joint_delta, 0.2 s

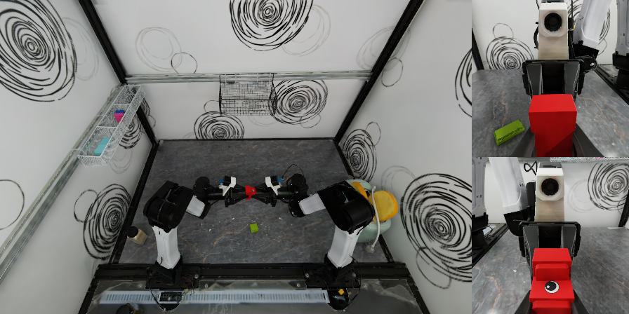R joints 22 108 36 72 -66 0, 288 -19 148, 2 100 -1, 100 -2 0, 31. L joints -22 111 35 79 67 -3, 288 17 148, 1 -100 2, -100 -1 1, 31. Camera -125 55 885, 64 0 -77, -1 -100 -1

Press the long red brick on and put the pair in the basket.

R499497496504492507469 L499501501501506498469
